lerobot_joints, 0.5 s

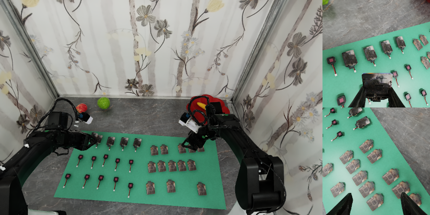R joints 6 98 78 -53 -31 -46, 358 -175 154, 18 54 -82, 85 -50 -15, 70. L joints 6 80 54 -33 30 16, 340 258 144, 48 -44 -76, -40 -88 26, 33. Camera -99 -41 874, 67 -1 -74, 3 -100 4
{"right_j1.pos": 5.7, "right_j2.pos": 97.9, "right_j3.pos": 77.6, "right_j4.pos": -52.8, "right_j5.pos": -31.2, "right_j6.pos": -45.8, "right_grip.pos": 73, "left_j1.pos": 6.0, "left_j2.pos": 80.3, "left_j3.pos": 54.0, "left_j4.pos": -33.2, "left_j5.pos": 29.6, "left_j6.pos": 15.6, "left_grip.pos": 35}

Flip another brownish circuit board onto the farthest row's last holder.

{"right_j1.pos": 3.4, "right_j2.pos": 112.6, "right_j3.pos": 87.7, "right_j4.pos": -59.2, "right_j5.pos": -13.2, "right_j6.pos": -70.3, "right_grip.pos": 73, "left_j1.pos": 6.5, "left_j2.pos": 102.3, "left_j3.pos": 73.6, "left_j4.pos": -46.3, "left_j5.pos": 13.7, "left_j6.pos": 14.2, "left_grip.pos": 23}
